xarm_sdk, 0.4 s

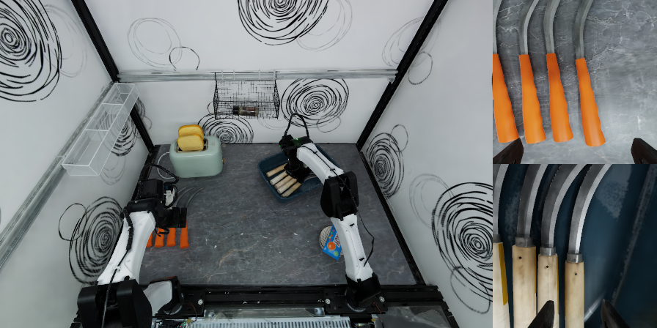R 473 -185 68, 11 -26 -96, -76 -64 9, 39. L 245 333 127, 34 0 -94, 1 -100 1, 88. Camera -125 61 883, 65 -1 -76, -1 -100 0
right.set_servo_cartesian([472.5, -184.9, 67.8, 174.7, -15.4, -48.2])
right.set_gripper_position(375)
left.set_servo_cartesian([245.4, 333.2, 127.3, 179.7, -19.9, 0.7])
left.set_gripper_position(839)

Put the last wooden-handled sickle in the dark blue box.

right.set_servo_cartesian([445.4, -197.4, 140.5, 180.3, -19.9, -48.4])
right.set_gripper_position(850)
left.set_gripper_position(845)
